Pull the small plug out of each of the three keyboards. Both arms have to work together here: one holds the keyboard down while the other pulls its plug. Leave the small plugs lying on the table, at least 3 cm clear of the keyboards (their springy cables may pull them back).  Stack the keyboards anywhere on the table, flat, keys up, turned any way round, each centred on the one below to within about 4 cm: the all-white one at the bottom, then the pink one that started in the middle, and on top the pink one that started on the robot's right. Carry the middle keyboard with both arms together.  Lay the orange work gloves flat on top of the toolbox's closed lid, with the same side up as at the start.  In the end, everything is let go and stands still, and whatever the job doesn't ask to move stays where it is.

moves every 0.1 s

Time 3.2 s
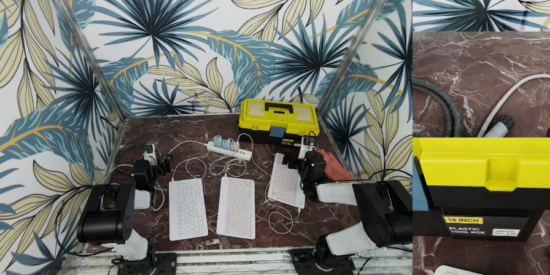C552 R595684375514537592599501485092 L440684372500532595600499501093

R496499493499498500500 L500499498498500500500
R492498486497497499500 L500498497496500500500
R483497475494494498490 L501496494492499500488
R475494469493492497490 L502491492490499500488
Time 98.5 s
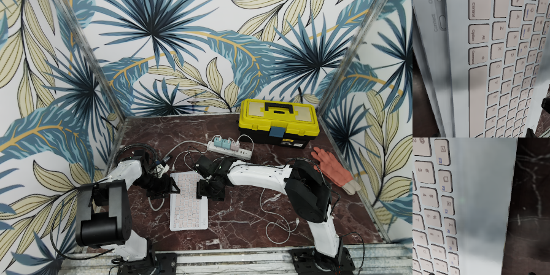C552 R492701329466594498594534500063 L460696332554584500584446503063

R502473507502499503500 L484488491499500508500
R504484505 L484493492498499508500
R504486505 L484493495500499508500
R504486505 L484493497501499507500
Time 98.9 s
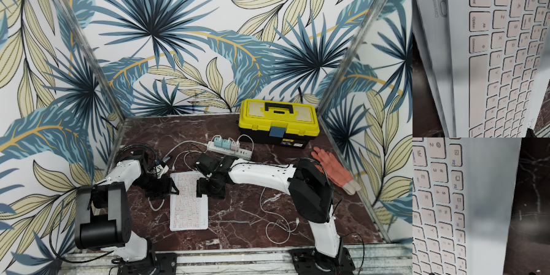C552 R492699330466594498594534501063 L459695330553585498585448504063

R502486505 L487493498501499506500
R499487504 L490495499501500505500
R497490502 L495498499
R498496501 L498501499
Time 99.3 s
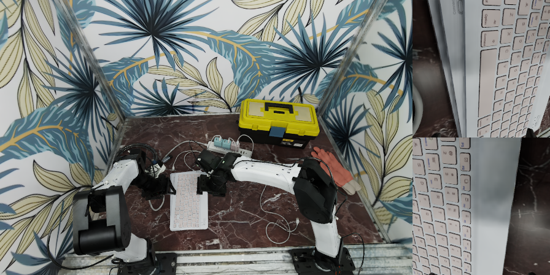C552 R492696331464593499593536501063 L456694330548588499588452504063

hold
R500502500
R500502500
R500502500
R500502500
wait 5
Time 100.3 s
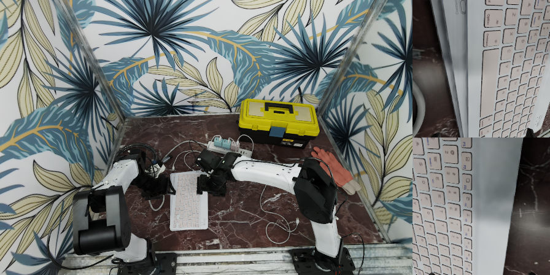C552 R492695331464593499593536501063 L456694330548588499588452503063

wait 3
R507499500500501498500
R514497500501501497500
R529494501501502495490
R542490500502503493490
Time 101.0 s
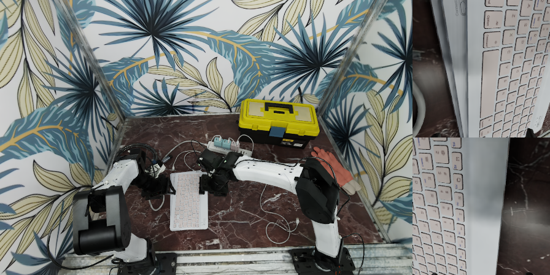C552 R496695331466594499594534500057 L456694330548588500588452503063

R550487501503503491494
R538489501503502493500
R538493500503501492492 L500499500
R543498500503501491492 L500499501
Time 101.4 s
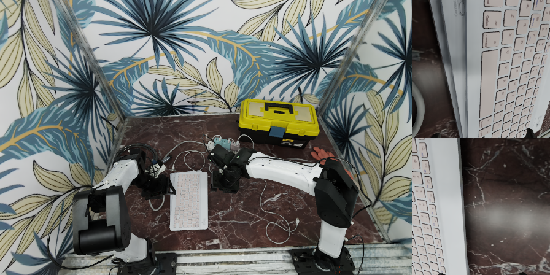C552 R507691332470595503595530498049 L456694330548588500588452503063

R552499499503501489495 L500498503
R540497500503501491500 L500498503
R539496501503501492492 L501497506499499501492
R542498501503500491492 L501496510499499501492
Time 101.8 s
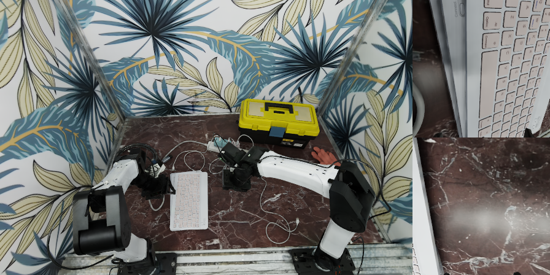C552 R517689333475597506597525496043 L456694330548588500588452504061

R552499500502501489495 L501495513499499502495
R541498500502501491500 L501497509
R540498500502500491491 L502499510498500505489
R542500499502500490492 L503500513498500507489
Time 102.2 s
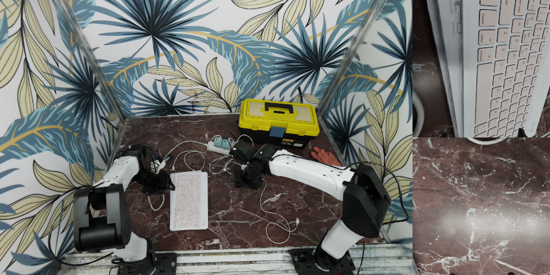C552 R529688335482598508598519495033 L456692334547588501588453504049

R551501499502501489500 L502500519498499510494
R541501499502501491500 L500501515498499509500
R541500499502500491492 L499502517498498510487
R542501499502500490492 L499503519498497511487
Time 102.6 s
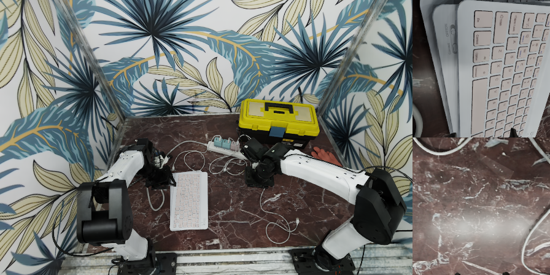C552 R541687336488599511599513492025 L458691339541591501591459505037

R551502500502501489495 L500503524498497513493
R541501499502500490500 L499503518498498511500
R540501499502500490491 L498504518498498511487
R542501499501499490491 L498505519498497512487
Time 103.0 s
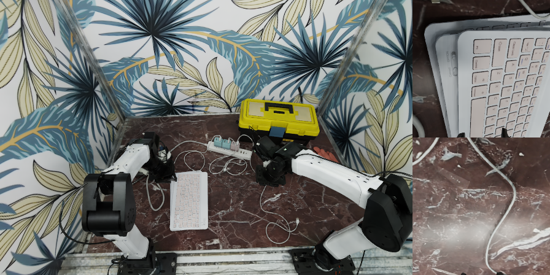C552 R552687338494599514599507490017 L459691345534594500594466506024

R550502499501500489495 L501505523498497513493
R540502499501500490500 L500505517498498511500
R539502498501499490494 L499505517498498512488
R541503499501499490494 L498506518498497513488
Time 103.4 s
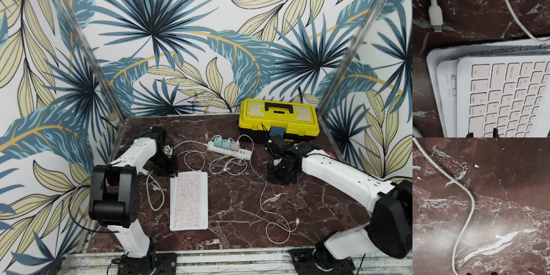C552 R564687339501599516599501488010 L461692351526596500596474508012

R550503499501500489500 L500507522498497514493
R539502499501500491500 L499507516498498512500
R537501500501499491492 L498508515498498512500
R539502501501499490492 L497508516498497513500
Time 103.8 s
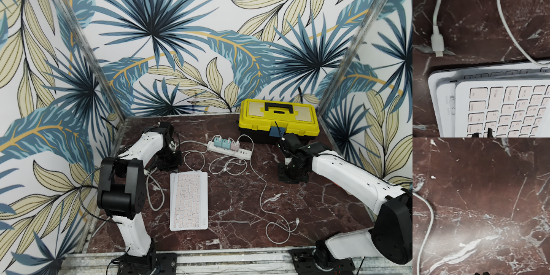C552 R576686341507598518599495486000 L462693357518598500598482510008

R547503502501500489500 L500509522498497514500
R536502501501500491500 L499508516498498512500
R535502503502499491500 L498510515498498512500
R537502504502499491500 L497511514498498513500
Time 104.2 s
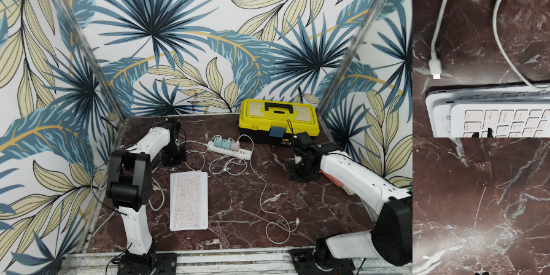C552 R588687342514597519598489483000 L464695363511599499599489511008

R546503505503500490500 L499513519498498514500
R535502504502499491500 L499512514498499511500
R534502505502498491500 L497513510498499509500
R537502507502498491500 L495514508498499507500
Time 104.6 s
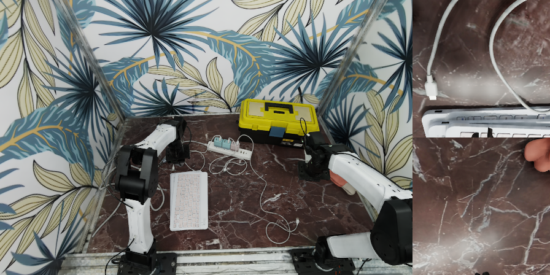C552 R599687344521596520597483481000 L465698367505600498599495512008

R545503507503500490500 L497516511499499506500
R535503505502500491500 L497514509499499505500
R533504506502499491500 L497512506500500505500
R536504509502499491500 L497509506501500504500
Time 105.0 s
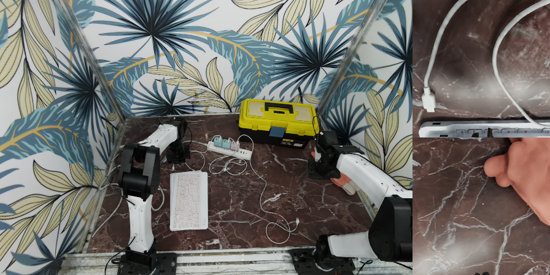C552 R611687346527593523595478478000 L465701369504600497599497513008

R545506510502500490500 L497509506501500504500
R534506507500500492500 L497509505501500504500
R532508509500499492500 L497513503500500505500
R535509510500499492500 L496516502500500505500
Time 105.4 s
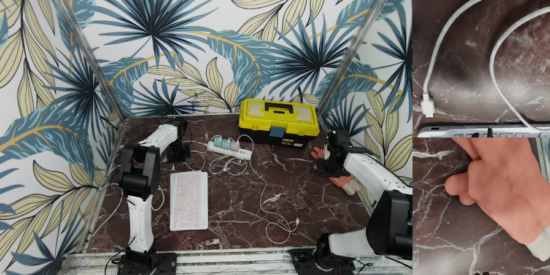C552 R622687348533591525593472476000 L465701370504600499599496513008

R544509513501501491500 L496520500499500505500
R534508510500501492500 L496519499498501505500
R530505514501500492500 L496518498498501505500
R527503517502499492500 L496516498499501505500
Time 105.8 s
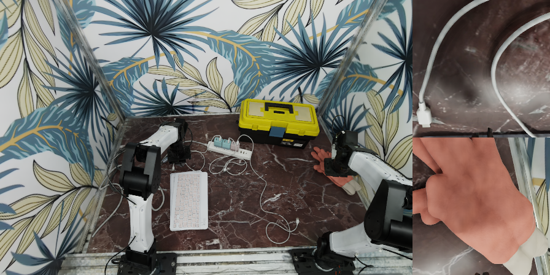C552 R632690351539589524591467475000 L465704370504600499599496513008

R530502517503500492500 L496514498499501505500
R529501517503501493500 L496513498499501505500
R524499516503501493500 L497512499499501504500
R520499515502501494500 L497513498499501504500
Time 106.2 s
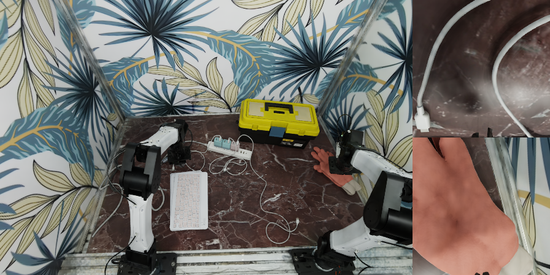C552 R639691354543587525589464473000 L465705370504600499599496513008

R515499511502500495500 L496512497498501505500
R513500509501501496500 L496512497498501505500
R513501509501501496500 L496512498498501505500
R513502510501501496500 L496513497498501505500
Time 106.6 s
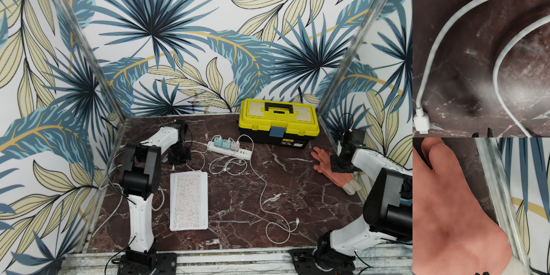C552 R641691356545586526589462473000 L465705370504600499599496513008

R513502510501501496500 L496513497498501505500
R513501510501501496500 L496514497498501505500
R511500509501501496500 L496513497498501505500
R509500507501501497500 L496513497498501505500
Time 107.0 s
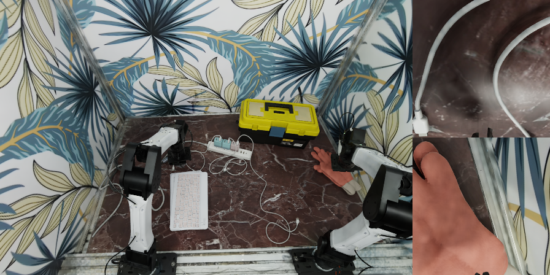C552 R643692357546585527588461473000 L465706370504600499599496513008

R507500505501501497500 L496512497498501505500
R506500504 L496512497498501505500
R506501504 L497510497498500504500
R506501504 L497506498
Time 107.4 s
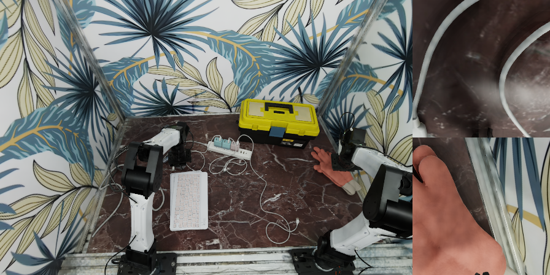C552 R644691358547584527588460472000 L465709369501600497599500512008

R505501503 L498501500
R503500502
R502499501
hold
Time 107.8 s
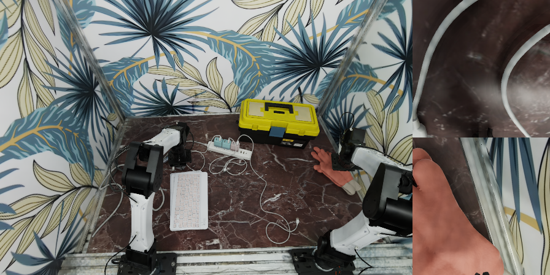C552 R645692358548583527587459472000 L465709369500600497599500513008

hold
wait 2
L499499496
L500499491
L500500483498500500500
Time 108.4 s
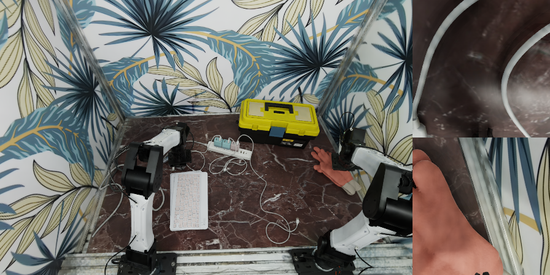C552 R645692359548583527587459472000 L465709369500600499599500513008

L500501476496501500500
L500502467492501500500
L500502461489501500500
L500502459488501500500
